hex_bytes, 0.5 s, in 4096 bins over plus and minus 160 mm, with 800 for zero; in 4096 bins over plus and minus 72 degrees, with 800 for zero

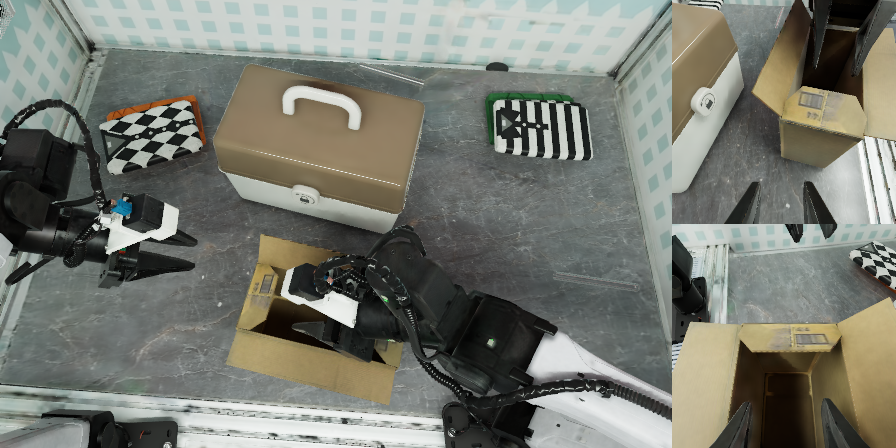R -32 595 135, -81 56 18, 23 2 97, 42. L -189 566 200, 83 56 1, 1 0 -100, 30. Camera 807, 1 92 39, 100 -1 0

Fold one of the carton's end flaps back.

85B8579617E975080FDE3800800800800800800AB5
